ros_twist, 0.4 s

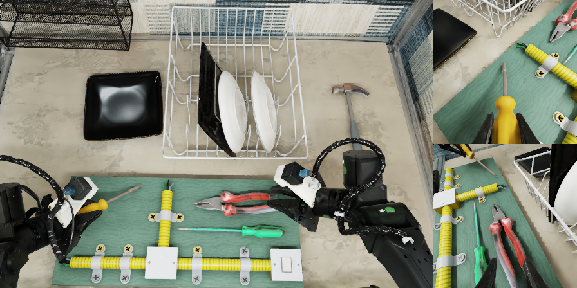R 229 -152 144, 28 80 -54, 92 -38 -9, 30. L 214 226 125, 50 -55 -67, -74 -67 0, 24. Camera 14 -6 881, 42 -3 -91, -3 -100 2

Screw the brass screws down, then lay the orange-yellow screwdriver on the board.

right_twist: {linear: {x: 0.000, y: 0.000, z: 0.000}, angular: {x: 0.00, y: 0.00, z: 0.00}}
right_gripper: {position: 0.030}
left_twist: {linear: {x: -0.012, y: 0.014, z: -0.071}, angular: {x: 0.12, y: 0.10, z: 0.01}}
left_gripper: {position: 0.014}
